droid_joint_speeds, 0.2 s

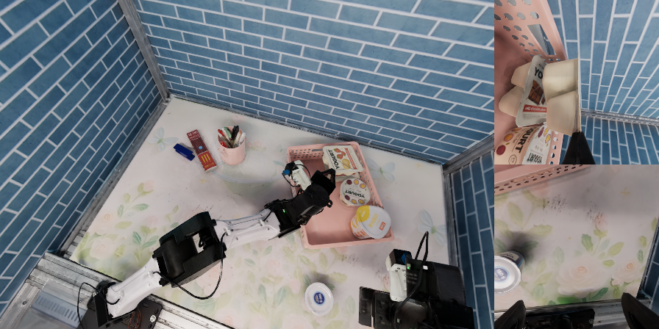R joints 9 68 66 -78 9 -1, 213 -299 176, 18 -13 -97, 13 -98 16, 92. L joints -46 144 106 28 -24 -95, 522 -145 129, 91 -37 -17, 16 -5 99, 1. Camera 153 -2 752, 45 15 -88, 32 -95 0

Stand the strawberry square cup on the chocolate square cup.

[0.00, 0.00, 0.00, 0.00, 0.00, 0.00, 0.00, 0.03, 0.27, 0.48, -0.26, 0.11, 0.03, 1.00]
